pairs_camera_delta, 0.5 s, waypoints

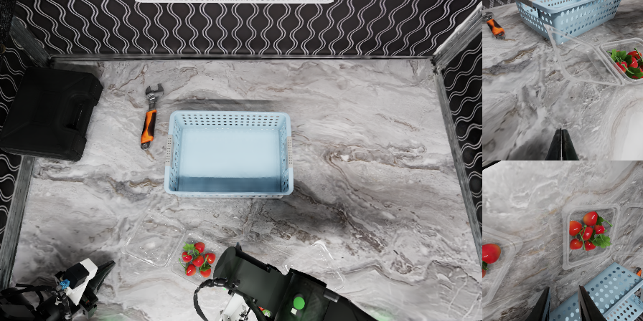R -11 224 634, -39 12 91, -81 -51 -28, 28. L -293 235 682, 57 -47 67, 75 63 -19, 0. Camera 772, 2 -32 -95

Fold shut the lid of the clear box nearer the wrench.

R: position x=-27 y=+2 z=+58 rotation rx=+0.5 ry=-0.7 rz=+0.1 grip=-1 | L: position x=+2 y=-3 z=+5 rotation rx=+0.0 ry=+0.0 rz=-0.1
